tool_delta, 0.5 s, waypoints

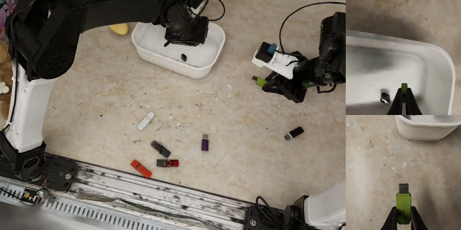R 238 646 366, -48 84 25, 40 -4 91, 18. L 64 669 516, 37 89 28, 91 -27 -32, 6. Camera 733, 0 92 40, 100 0 0

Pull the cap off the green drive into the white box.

R379506489480469553482 L482482522508492505494
